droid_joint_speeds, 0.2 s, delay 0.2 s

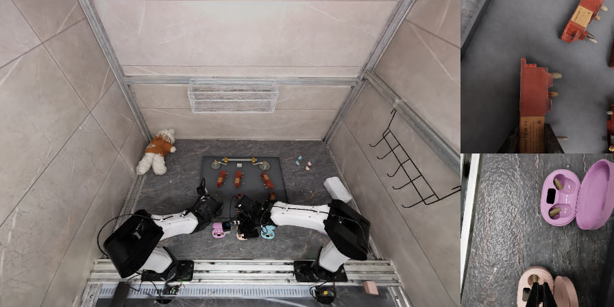R joints 60 96 54 -29 -15 -39, 143 13 48, -6 39 -92, 98 17 1, 4. L joints -42 82 28 -1 -20 -58, 266 141 35, 62 -10 -78, 27 -90 33, 23. Camera -121 62 902, 64 0 -77, 0 -100 1

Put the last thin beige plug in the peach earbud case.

[0.00, -0.02, 0.00, -0.01, 0.00, 0.00, 1.00, 0.00, 0.00, 0.00, 0.00, 0.00, 0.00, 0.81]
